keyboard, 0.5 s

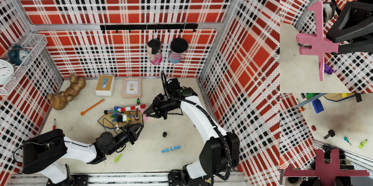R 30 635 395, -81 59 -1, 56 76 -34, 15. L -2 679 350, 80 -4 60, 45 -62 -64, 24. Camera 879, 0 77 64, 100 1 0

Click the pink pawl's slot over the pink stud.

R> x15 L> r2 x1
